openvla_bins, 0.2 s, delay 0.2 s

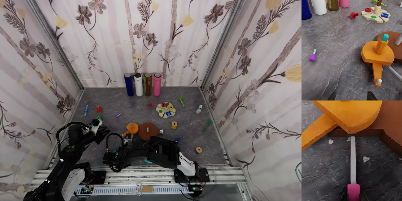R -137 303 853, 7 -11 99, 99 8 -6, 12. L -285 188 823, 64 -26 72, 74 46 -49, 34. Camera 877, 0 -64 -77

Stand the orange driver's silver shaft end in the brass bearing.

128 127 129 128 128 128 0 128 128 128 128 128 128 86
